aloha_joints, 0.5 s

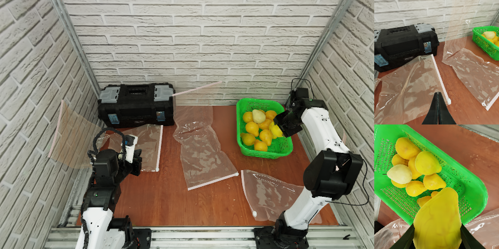R joints -9 103 98 -65 0 55, 407 -368 189, 33 -5 -94, -85 -45 -27, 50. L joints 1 36 34 -23 19 9, 266 252 228, 86 -31 -41, -34 -94 -1, 0. Camera -127 67 883, 63 -1 -78, -1 -100 0
[0.011, 0.634, 0.589, -0.402, 0.324, 0.158, 0.00, -0.151, 1.794, 1.710, -1.137, -0.001, 0.959, 0.55]

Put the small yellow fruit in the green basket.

[0.011, 0.634, 0.589, -0.402, 0.324, 0.158, 0.00, -0.169, 1.911, 1.616, -0.976, -0.044, 0.926, 0.49]
